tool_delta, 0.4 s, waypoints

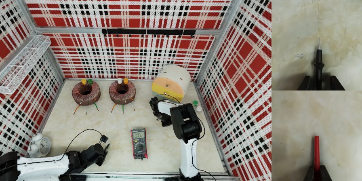R 248 870 475, 59 80 8, 7 5 -100, 8. L -176 871 284, 32 78 53, 85 1 -52, 29. Camera 887, 1 76 66, 100 -1 0

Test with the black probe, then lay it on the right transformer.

R507513509493505496492 L493499502499500500501
